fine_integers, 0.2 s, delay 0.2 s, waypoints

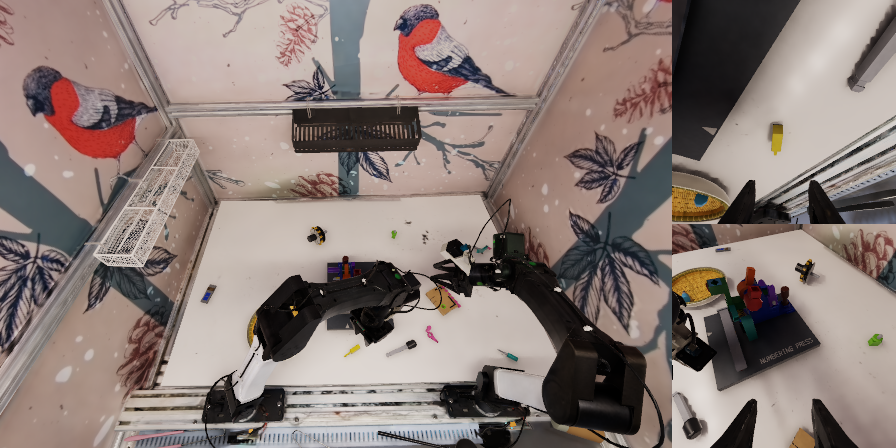R 282 -209 180, 37 77 -52, 90 -44 -2, 35. L 147 -5 78, -18 18 -97, -81 -59 4, 36. Camera -119 63 883, 64 0 -77, -2 -100 -1
28179,-20939,18004,-20061,-12381,-11126,3489,14661,-521,7829,-27036,13792,3746,3597

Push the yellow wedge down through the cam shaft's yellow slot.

28257,-21011,18088,-20075,-12450,-11157,3520,14636,-392,6373,-26016,14624,3515,3646
